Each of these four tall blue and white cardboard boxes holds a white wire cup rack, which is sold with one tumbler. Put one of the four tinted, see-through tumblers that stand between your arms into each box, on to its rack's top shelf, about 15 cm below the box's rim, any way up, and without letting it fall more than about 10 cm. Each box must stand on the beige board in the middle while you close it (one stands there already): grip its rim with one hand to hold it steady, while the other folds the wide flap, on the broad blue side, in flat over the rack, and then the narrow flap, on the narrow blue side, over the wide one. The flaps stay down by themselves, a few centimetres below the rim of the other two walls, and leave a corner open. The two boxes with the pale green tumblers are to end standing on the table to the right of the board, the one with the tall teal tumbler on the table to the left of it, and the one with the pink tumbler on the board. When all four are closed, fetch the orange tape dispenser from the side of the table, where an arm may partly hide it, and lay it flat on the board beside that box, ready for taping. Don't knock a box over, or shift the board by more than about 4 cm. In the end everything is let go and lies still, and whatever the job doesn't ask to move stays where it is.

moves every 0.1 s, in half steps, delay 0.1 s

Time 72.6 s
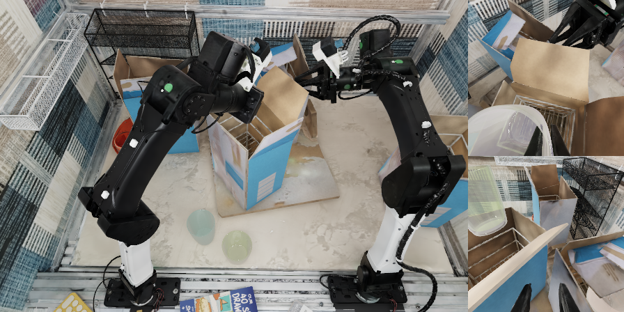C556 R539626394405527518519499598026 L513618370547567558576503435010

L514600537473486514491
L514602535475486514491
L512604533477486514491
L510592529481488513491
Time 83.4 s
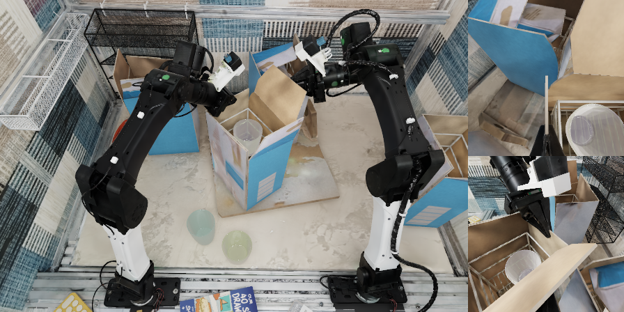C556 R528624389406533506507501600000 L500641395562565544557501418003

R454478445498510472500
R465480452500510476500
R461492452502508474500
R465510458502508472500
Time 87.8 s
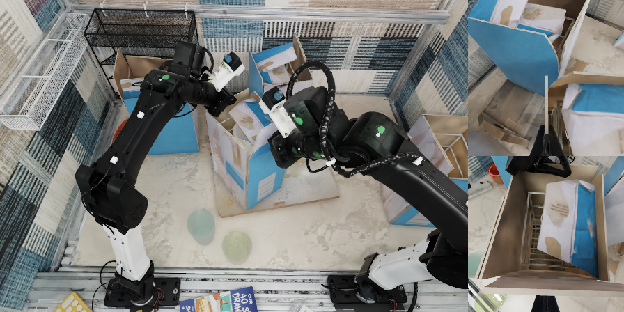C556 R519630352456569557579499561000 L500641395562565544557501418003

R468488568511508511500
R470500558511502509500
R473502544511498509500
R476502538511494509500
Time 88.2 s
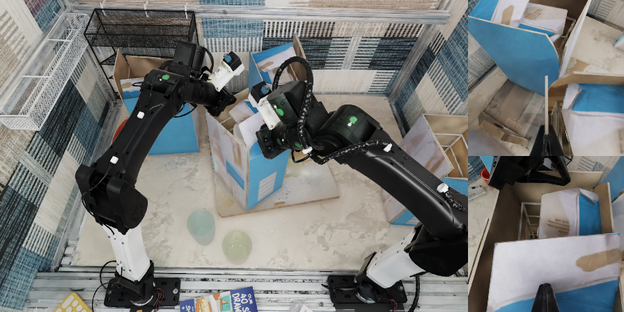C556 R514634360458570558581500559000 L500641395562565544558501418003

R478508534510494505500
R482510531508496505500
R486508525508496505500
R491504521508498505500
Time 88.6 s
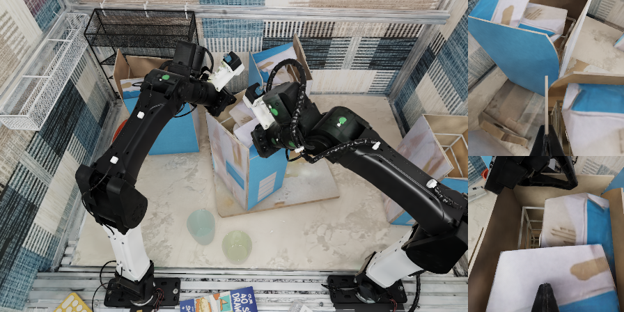C556 R511638363456569557579500561000 L500641395562565544557501418003

R493504518508498505500
R495510518506498504500
R497516516
R495520518
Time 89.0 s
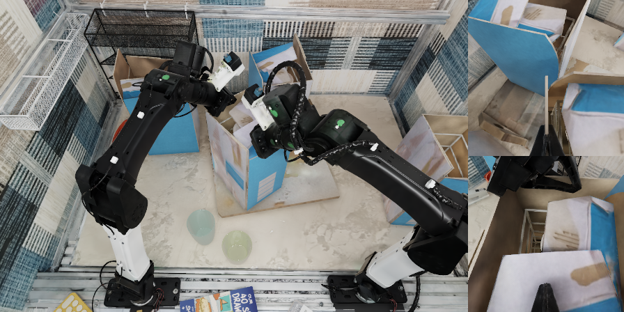C556 R510638363454567558578500562000 L500641395562565544557501418003

R497520516
R497518516
R497520516
R497520516
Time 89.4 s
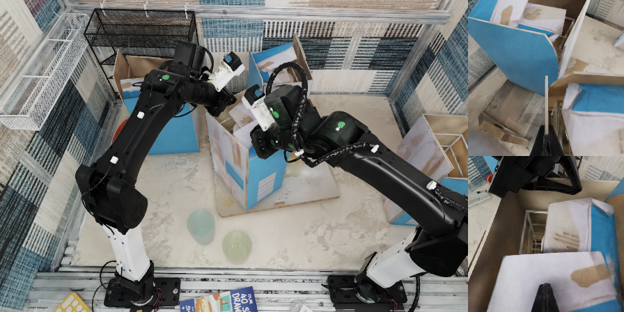C556 R510638363453566558578501563000 L500641395562565544557501418003

R497518516
R497518516
R497518516
R499520516
R499520514
R499520514
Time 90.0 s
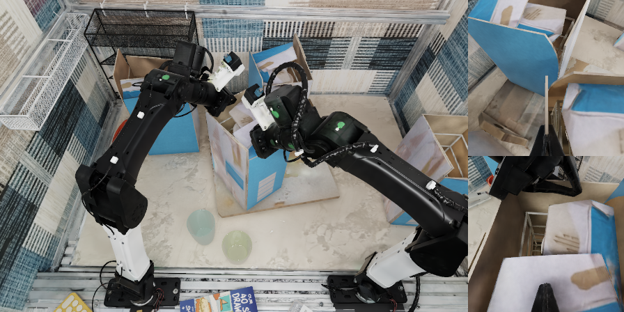C556 R509638364452565559578501563000 L500641395562565544557501418003

R501520512
R501520512
R513492511502502496528 L489502489496498504524
R523462511504504496528 L481504479490498507524
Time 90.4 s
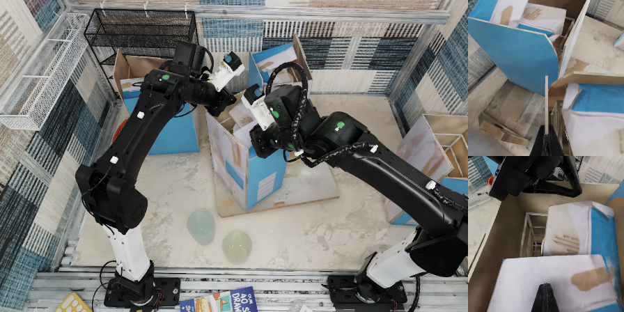C556 R510638364452565559578501563005 L500641395562565544557501418005

R522456507506504496519 L476504476490498507517
R524436494506502498500 L474484474488498507500
R531420486506504500500 L470464472490498505500
R529408482506506504500 L468444474492494505500
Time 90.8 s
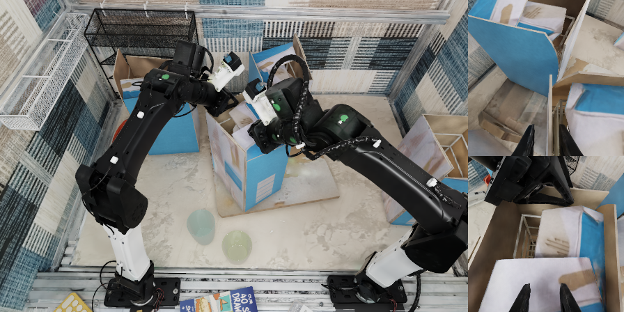C556 R511634364454566559578499562028 L499640395562566544557501418025

R527410478504510504500 L466444472494492502500
R503432480500512500500 L459452485492482503500
R477448485498512500500 L452460497492474501500
R451472493498512500500 L447466520494462498500
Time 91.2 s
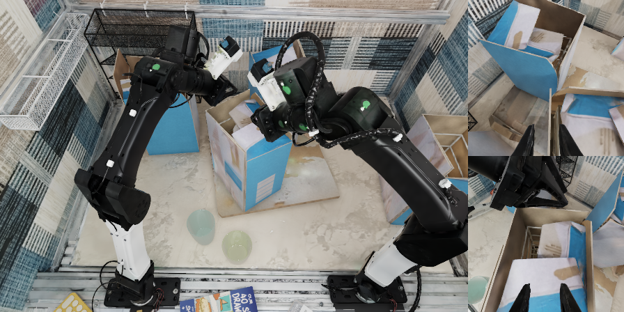C556 R511620363453564561579500561028 L498628395562562548559504420025

R442488502498512500500 L442472536496456498500
R458490505500512502500 L448482532494460498500
R461500511500512502500 L447488546498456498500
R461510513500512502500 L442492556500450496500
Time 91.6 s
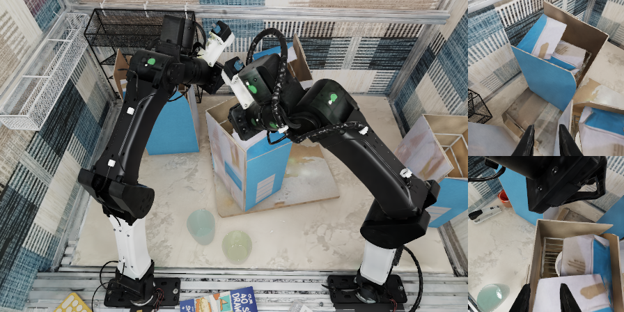C556 R499621363454566559579501561028 L495623401555559559572503430025

R473500510502510504500 L449490543500458498500
R486510507500508502500 L447490554504456496500
R500512506500508500500 L444490558506454496500
R506500506502508502500 L436494566508448497500
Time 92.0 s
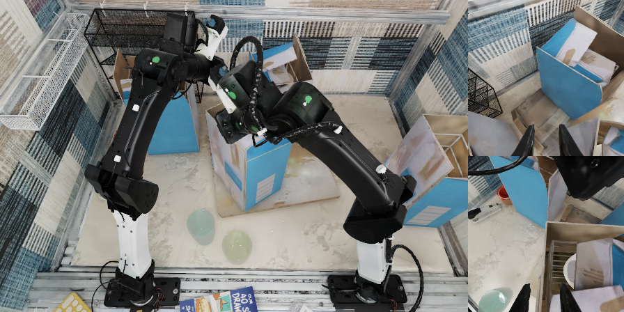C556 R493627364457569558580501560028 L491624409544557569583502445025

R508482505504508506500 L433498571508446497500
R508466505509508509500 L426504563506448500500
R508466505509506509500 L419506553504448500500
R508466505509506509500 L415504542502452500500
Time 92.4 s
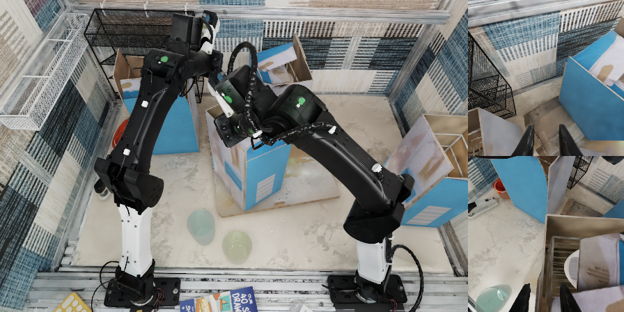C556 R493630364458571556581500559028 L486626420529555579593503464025

R508466505509506509500 L414502534502454500500
R508468505509506507500 L420504525500458500500
R510472503506504506500 L423506519500460500500
R510474499504504506500 L431508513498466500500
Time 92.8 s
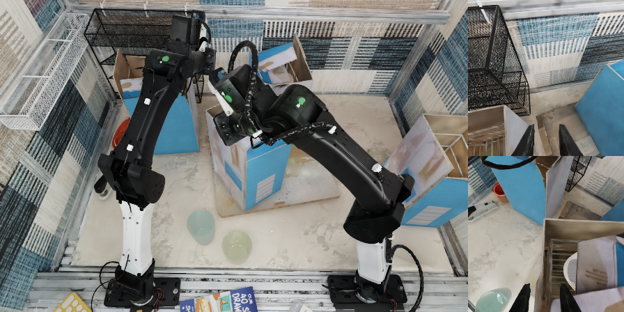C556 R493629365459570558582500558028 L478629427514554583598503482025

R508476497504502506500 L436510508496470500500
R506482498 L442518504494474500500
R502490498 L446526500492476501500
R494510498498498498500 L452524497492480501500
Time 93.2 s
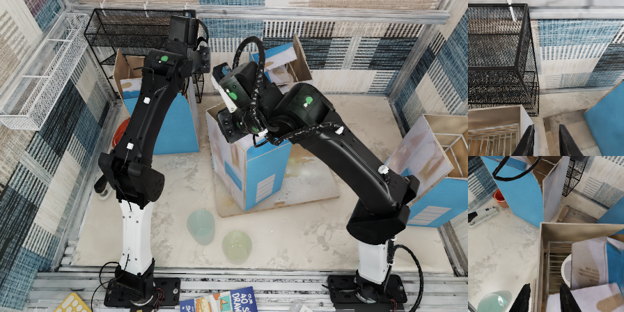C556 R494625364457567561582501557028 L473630429505553585600501493025

R490524501494498496500 L453516491492482501500
R486542503489498493500 L457498489496484500500
R482556503487498491500 L461494489498486502500
R480566503485496489500 L463496486496488502500
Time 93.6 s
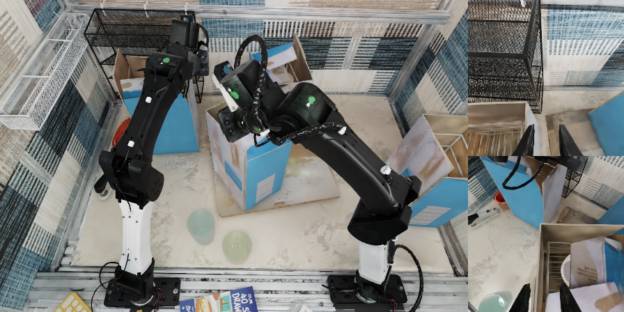C556 R494624364457567561583502556028 L471634430501555583600500499025

R480574505485496487500 L465496486496490504500
R478574505485496487500 L465492484498490504500
R478566505485496489500 L465492484496492504500
R478562507487496489500 L467490482496492502500
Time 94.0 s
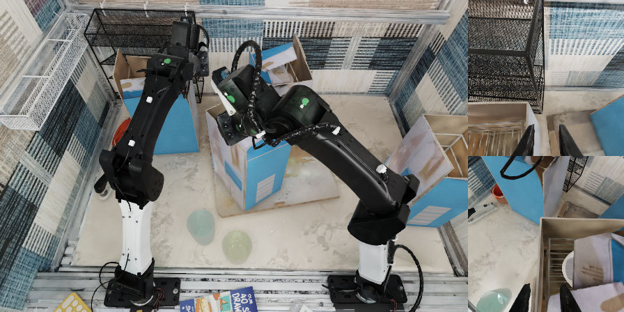C556 R494629364459570559583501556028 L470636431500556583600500499025

R478564507485496489500 L467478480498492502500
R480564507485496489500 L467478480498492502500
R482562507487496489500 L471478480498492502500
R486554505487498491500 L479476481
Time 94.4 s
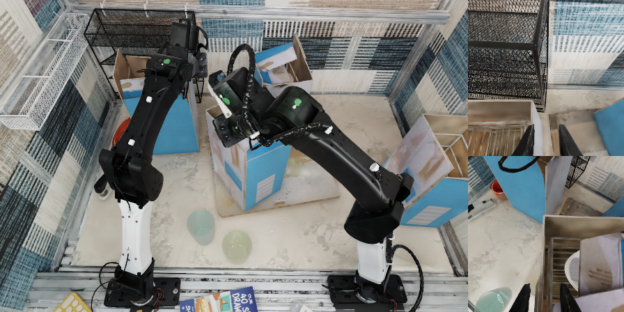C556 R492632365460571557582501557028 L468637431498557582600501502025

R490550505489498491500 L489476483
R490548505489498491500 L495480488
R490548505489498491500 L498490494
R490548505489498491500
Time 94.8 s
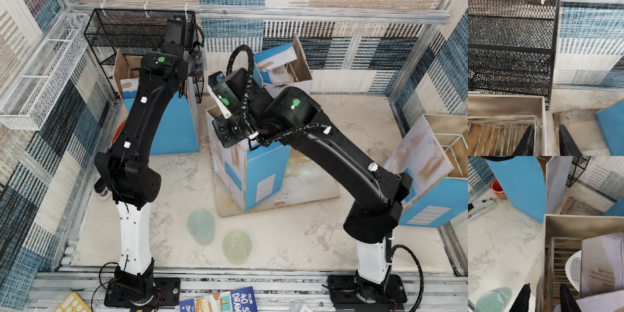C556 R492632365460572557582501557028 L466633428496556583600501504025

R490548505489498491500 L502512504
R492544505489498493500 L502512504
R496532502494498494500 L502512504
R500514500 L502512504
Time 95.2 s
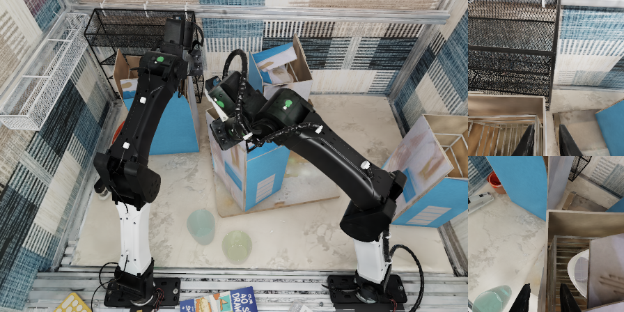C556 R491637365462575554582501558028 L466633428496556583600501504025

L502510504
R500496498 L502512504
R500496498 L502510504
R500496498 L502510504
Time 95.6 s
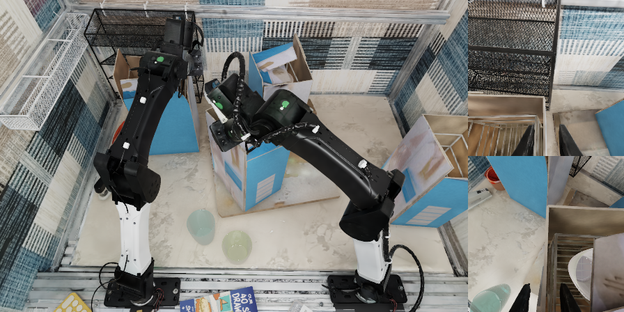C556 R491639365462576553582501558028 L466633428496556583600501504025

R502494498 L502508504
R502494498 L502508504
R502494498 L502508504
R502494498 L502508504
R502494498 L502508504
R502494498 L502508504
R502494498 L502508504
R502496498 L502508504
R502494498 L502506504
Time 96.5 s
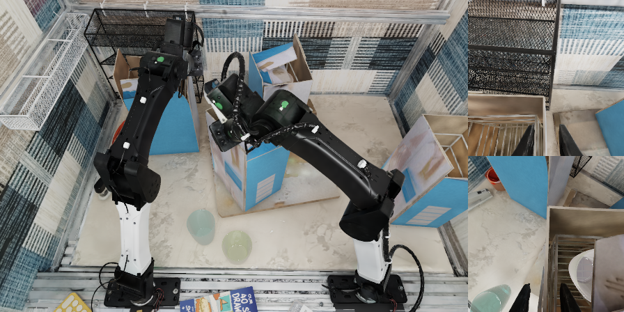C556 R490639366462576553582501558028 L466633428496556582600501504025

R502496498 L502504502
R502496498
R502496498
R502496498 L500496500
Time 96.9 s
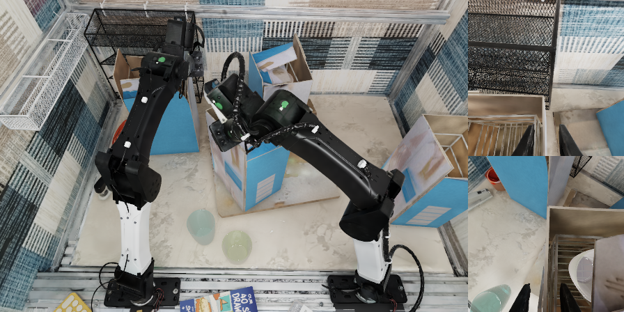C556 R490639366462576553582501558028 L466634428496557582600502504025

R504496500 L500496500
R504496500500500500473 L500496500
R502496500500500500473 L500496500
R502496500500500500489 L500496500
R500496506502502500494 L500496500
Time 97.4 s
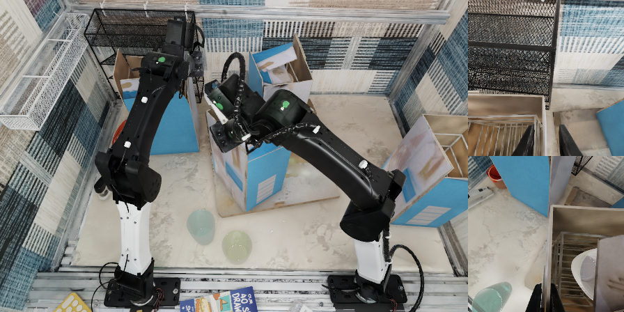C556 R491639365462576552581501558007 L466634428496557582600502504025

R500496506502502500494 L500496500
R500496506502502500494 L500496500
R498496506 L500496500
R497496508
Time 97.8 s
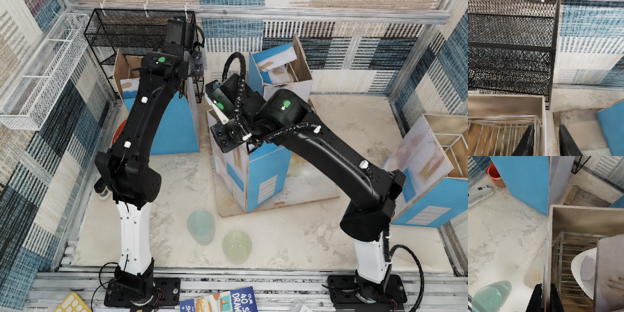C556 R491639364462577551581501558007 L466634428496557582600502504025

R493496511
R491494515506502504494 L500496498
R499488512508504503495
R509480511510504501495
